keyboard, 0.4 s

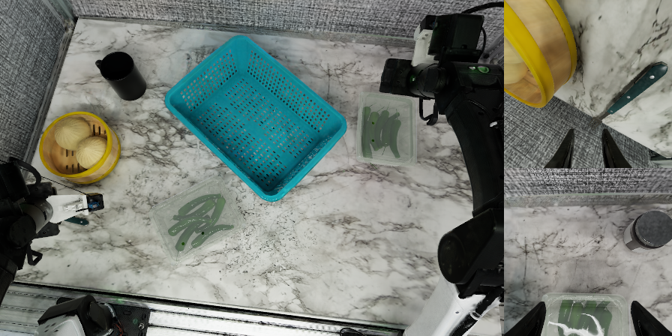R 332 626 392, 6 83 56, 99 1 -12, 80. L -435 672 127, -34 86 39, 7 43 -90, 27. Camera 756, 0 96 29, 100 0 0

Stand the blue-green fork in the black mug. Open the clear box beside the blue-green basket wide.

R> d1 f32 w31 x1 L> a16 f12 s4 k7 e1 l1 x1
